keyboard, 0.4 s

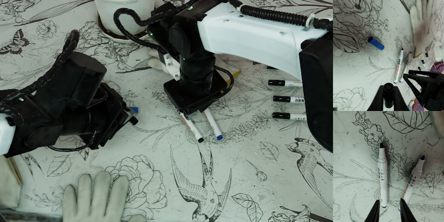R 54 655 387, 3 100 -3, 86 -1 51, 29. L -76 620 356, 50 74 45, 55 -67 50, 13. Camera 703, 0 86 51, 100 0 0

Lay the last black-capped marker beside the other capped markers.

R> a1 f2 s1 e1 x1 L> x13
